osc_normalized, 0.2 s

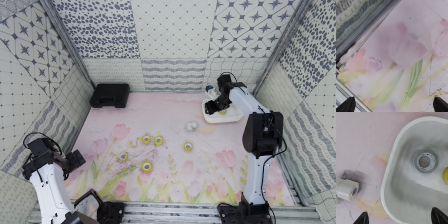R 492 -222 113, 31 19 -93, 45 -89 -4, 66. L 146 443 132, 30 28 -91, 69 -73 0, 93. Camera -91 -11 805, 63 4 -77, 3 -100 -3

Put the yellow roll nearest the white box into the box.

[-0.178, 0.293, -0.003, 0.003, -0.002, 0.064, -0.51, 0.000, 0.000, 0.000, 0.000, 0.000, 0.000, -1.00]
